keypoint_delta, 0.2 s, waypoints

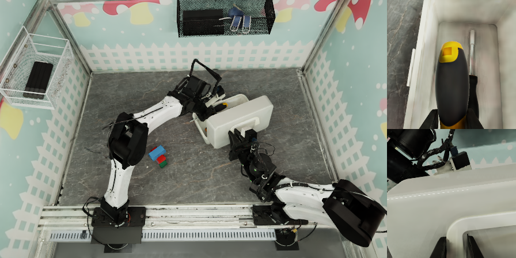R 133 771 427, -38 2 93, 92 13 37, 19. L 64 845 578, 58 76 29, 46 -2 -89, 25. Camera 948, -2 86 50, 100 2 0

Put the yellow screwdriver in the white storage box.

R501499500517500507483496493 L537504514494497520518496476
